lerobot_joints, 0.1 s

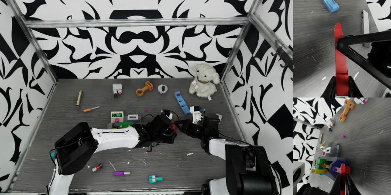R joints -4 80 23 22 -45 35, 326 -203 110, 62 67 -41, 12 -59 -79, 7. L joints -60 119 81 -3 0 -44, 274 -179 90, 36 -64 -68, -41 -77 50, 16. Camera -130 -47 861, 64 -1 -77, -1 -100 0
{"right_j1.pos": -3.6, "right_j2.pos": 80.4, "right_j3.pos": 23.5, "right_j4.pos": 22.3, "right_j5.pos": -45.2, "right_j6.pos": 35.3, "right_grip.pos": 8, "left_j1.pos": -59.6, "left_j2.pos": 119.0, "left_j3.pos": 80.6, "left_j4.pos": -2.8, "left_j5.pos": -0.4, "left_j6.pos": -43.8, "left_grip.pos": 18}

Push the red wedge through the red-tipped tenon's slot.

{"right_j1.pos": -3.6, "right_j2.pos": 80.4, "right_j3.pos": 23.5, "right_j4.pos": 22.3, "right_j5.pos": -45.1, "right_j6.pos": 35.3, "right_grip.pos": 23, "left_j1.pos": -59.6, "left_j2.pos": 119.0, "left_j3.pos": 80.8, "left_j4.pos": -2.9, "left_j5.pos": -0.4, "left_j6.pos": -43.9, "left_grip.pos": 3}
